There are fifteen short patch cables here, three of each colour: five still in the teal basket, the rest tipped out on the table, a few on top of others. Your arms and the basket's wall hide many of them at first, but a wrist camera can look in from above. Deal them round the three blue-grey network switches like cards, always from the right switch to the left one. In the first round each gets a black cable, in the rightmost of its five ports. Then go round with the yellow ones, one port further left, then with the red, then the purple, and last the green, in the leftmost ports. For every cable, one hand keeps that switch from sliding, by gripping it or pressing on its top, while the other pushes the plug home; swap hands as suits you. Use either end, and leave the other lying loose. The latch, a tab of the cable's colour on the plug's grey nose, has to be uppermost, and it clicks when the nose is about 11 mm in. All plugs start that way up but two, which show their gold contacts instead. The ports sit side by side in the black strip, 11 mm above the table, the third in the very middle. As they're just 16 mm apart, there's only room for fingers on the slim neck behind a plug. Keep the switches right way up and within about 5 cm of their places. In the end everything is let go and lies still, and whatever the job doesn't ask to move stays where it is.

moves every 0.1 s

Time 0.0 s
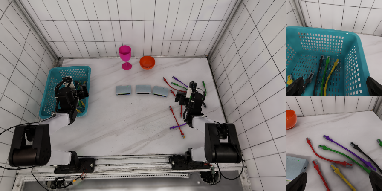C561 R566705373503543590600503496094 L402697377484538591598494520094

R499510488489499500500 L501509490490502499500
R499521476479498501500 L502518481480504499500
R501501468473497501500 L499500473474506498500
R502477467472496501500 L494475470473507498500
R503450467473496501500 L489448470474507498500
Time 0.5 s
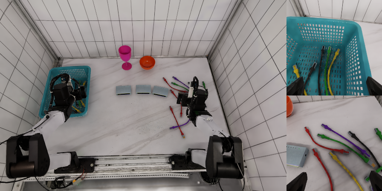C561 R567700367502559580600502496094 L401692372488555583598496517094

R503444463471495501500 L489441467473508498500
R503450456466495501500 L489451465471509498500
R503455451464495501500 L489463462470509498500
R502456450464494501500 L490484460468510498500
R502457452464494502500 L491500461467510498500
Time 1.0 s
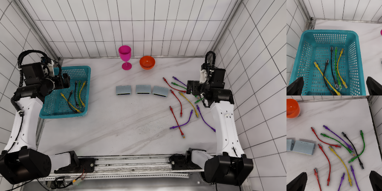C561 R571668361501577564600500498094 L393665367493571570599499511094

R503464460468495501500 L491512460466510498500
R503470467473495501500 L490512461468509498500
R501487473479496501500 L490507468474507498500
R501496479484497501500 L490502475480506498500
R499504483488498502500 L495500482486505498500
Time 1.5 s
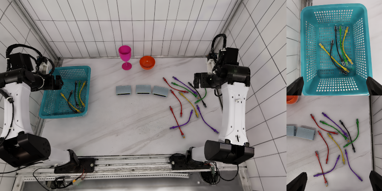C561 R574656356500589546600499501094 L386666359497588547600501505094

R499503488493498501500 L498499487491503498500
R498502492496498501500 L501500489494502498500
R498500494497498501500 L502500491496502498500
R498500495 L501499494497501498500
R498499496 L501498495
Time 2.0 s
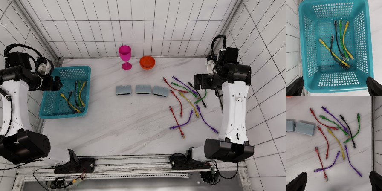C561 R574656354500591542600499502094 L386666358498590543600501503094

R498499498 L501498496
L501498495
L501499496
L501500497
hold
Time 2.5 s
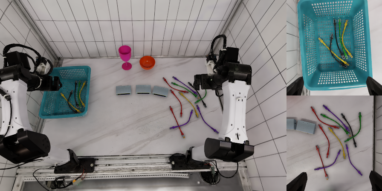C561 R573656353499591541600500503094 L386666356500591542600499503094

hold
hold
hold
hold
R500499510504494500491 L508498505502503501491
R500497519507488500491 L516497508504505501491
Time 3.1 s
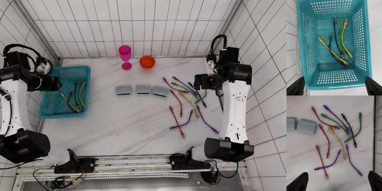C561 R573656354497591541600501505088 L387666357500591541600499502088

R505496538510479501467 L540497514507513500470
R508496553513473501472 L561496518510519500474
R515498570518469501460 L581497518511524499460
R517501578521467501473 L590494518512527498471
R519517581523466501477 L592492519513527497469
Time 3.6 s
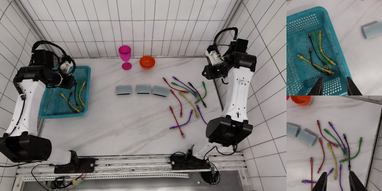C561 R581659375481585550594502533030 L414666363514588546596500471029

R520532582523466501491 L591493519513527495484
R518555571520472501495 L592496520513527494491
R518567564517477501500 L593500523512528493500
R511573544514485500500 L595509525511529493500
R507575531512490500500 L597512527513530492500
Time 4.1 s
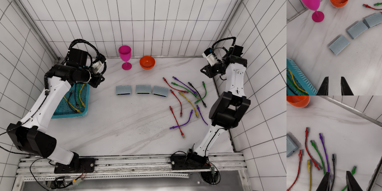C561 R588686397464577553583500556024 L451669370538581545578498437017

R500576515507494500500 L597518524513530491500
R498574509505496501500 L598522522513531490500
R497561504503498501500 L597528519511531489500
R496550500501498502500 L597531518510531489500
R497527502 L596533515508532488500
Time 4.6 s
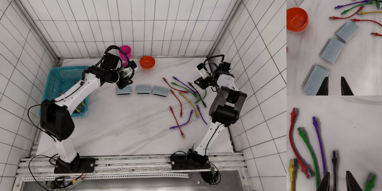C561 R588713397461577551581502559024 L487685377560575529548497412017

R497512503503499501500 L596534512506532488500
R497504502 L593534511505531488500
R496504500 L590535509503529489500
R496504498 L575533510505523490500
R495504498 L560531510506518491500
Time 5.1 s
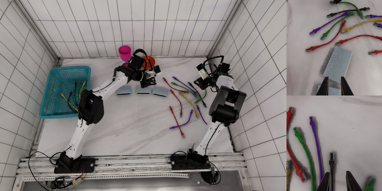C561 R588715398461576553581500559024 L521702386575565511515499401017

R496504497 L533530501503511494500
R497502499 L517527496500507497500
R498501499 L506518493499504499500
L505512495499503499500
L505512495
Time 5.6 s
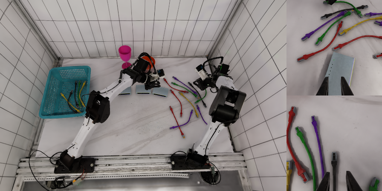C561 R587715397460575552580501560024 L526708386577563507509500400017

L504512495
L504511495
L504509495
L504508495
L504508496
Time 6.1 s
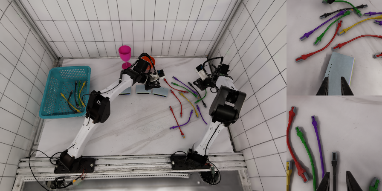C561 R587715397460575552580501560024 L527710386577563506508499400017

L503508496
L501506498
L501503498
hold
L501498499
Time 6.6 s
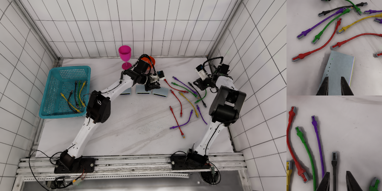C561 R587715397460575552580501560024 L527712386577563505508498400017

L501498499
hold
L500498500
hold
L500498500
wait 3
R499501501
R498503502502500499500
R498511502
R499518502 L500498500
R500522503
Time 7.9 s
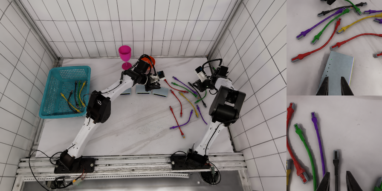C561 R587719396460575553581501559024 L527712385577563504507498400017

R500527503501499499500
R499528502
R499526500498499500500
R499516501
R499509502
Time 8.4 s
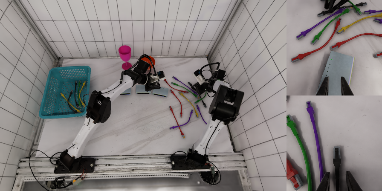C561 R586726396459575552581503559024 L527712385577563504507498400017

R499506503
R499506502
R499506502
R499506502
R499506501
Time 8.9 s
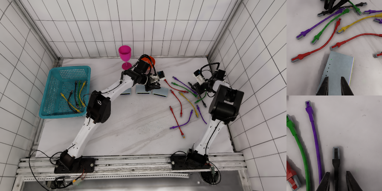C561 R586727396459575552581503559024 L527712385577563504507498400017

R499504501
hold
hold
hold
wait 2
R501500500500500500476
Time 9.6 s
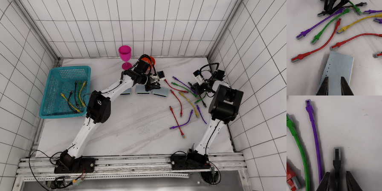C561 R586727396459575552580502560016 L527712385577563504507498400017

R501500500500501500476
R501500500500501500492
R500500500500501500495
R500500499499501500495
R500500499499501500495
R498497499497501501495
R496493499495502502495
R491479509494502502495 L500500499
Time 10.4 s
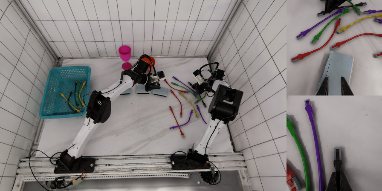C561 R586727396460576551581503559005 L527712385577563504507498400017

R486465519495501502495 L501500498500501500500
R485450525497500502495 L503500499501502499500
R485445522497500502495 L506499501502502498500
R493445513498503502495 L506502501502502498500
R499447507500506501495 L506506502502502498500
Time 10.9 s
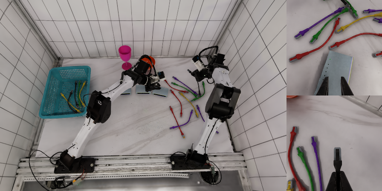C561 R581706409461575553580500560005 L527712385577564504507497400017

R495455492501514501495 L505511502502502498500
R488454482504521500495 L504515503502502498500
R470459459504527500495 L504519502
R459462447506531500495 L503524500
R455472437506534500495 L502527500
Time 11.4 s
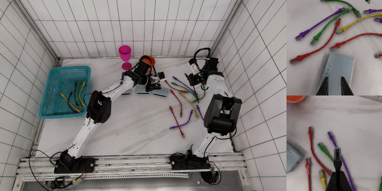C561 R569700391474579555592503539005 L528714385578563505507499400017

R458479437505537500495 L502528500
R463482439506540499495 L502528500
R466484439507542499495 L502529500
R466488440510543501495 L501530499
R466492440512544503495 L501530499
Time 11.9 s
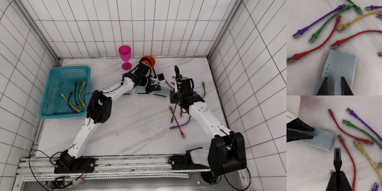C561 R545698361497579562600499506005 L528717385578562505506500400017

R463506447510537504495 L501528499
R460518455508529504495 L501526499498501501500
R471525483507520503495 L501524499
R480527507507513503495 L501524499
R501529528507511502495 L501523499
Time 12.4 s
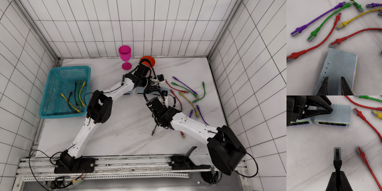C561 R527710348509578562599498488005 L528719385578562505506500400017

R511528537507509502495 L501521499
R516523534506508501495 L501520499
R515517528504505500495 L501517499
R507506518504502500495 L501513500
R503498512504501501495 L500513499
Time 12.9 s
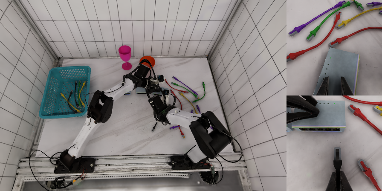C561 R532721356515577561598497479005 L529720385579561504505500400017

R501495507504500501495 L499513498
R502494506504500501495 L498513497
R503495505503501501495 L497513497498500503500
R503496504 L497512497498500503500
R503496503 L497512497498500503500
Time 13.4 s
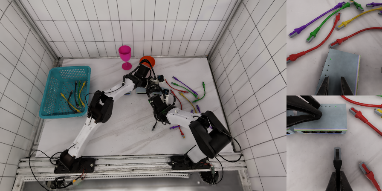C561 R532721357515576563598498479005 L529720386580560504504501400017

R503496503 L497512497498499503500
R502497502 L497512497498499503500
R501497501 L497512497498499503500
R500496501 L497512497498499503500
R500497500 L497512497498499503500
R500497500 L497512497498499503500
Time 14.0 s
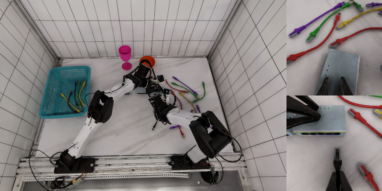C561 R532720357515576563598498479005 L529720386580560504504501400017

R500497500 L497512497497499503500
R500498501 L497512497497499503500
L497511497498499503500
L497511497498499503500
L497511497497499503500
R500500503501499500495 L497511497497499503500
R498500506 L497512497497499503500
R499504511 L497511497498499502500
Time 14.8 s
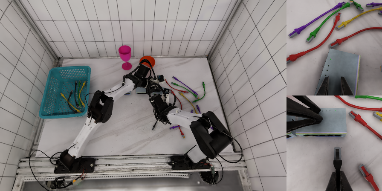C561 R532720358514575564598499480005 L529720386580560504504501400017

R501509515 L497511497498499502500
R502514516 L497511497498499503500
R502515516 L497511496498499503500
R498511513 L497511497498499504500
R497508511500499501495 L497511497498499504500
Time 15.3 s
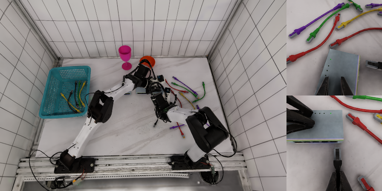C561 R535723362516575564598497478005 L529720386580559503504500400017

R495505507 L497511497498499504500
R495505505 L497510497498499503500
R496503505 L498510498498499503500
R495503505 L497510498498499503500
R496503504 L498510497498499503500
R496504504 L498511498498499503500
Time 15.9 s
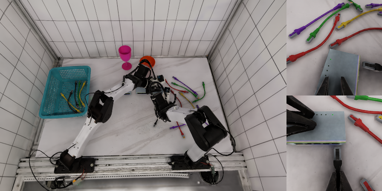C561 R534724363516575565598498479005 L529720386580559503504500400017

R497504503 L497511498498499503500
R498503502 L497510498498499503500
L498510498498499503500
L498511497498499503500
L498510497498499503500
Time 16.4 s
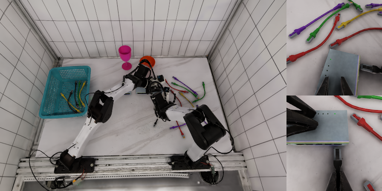C561 R533725364515575564598498479005 L529720386580559503504500400017

L498511498498499503500
L497511497498499503500
R500500501 L497511497498499503500
R500500502 L497511497498499503500
R501501503 L497511497498499504500
R502502504 L497511497498499504500
R502502504 L497511497498499504500
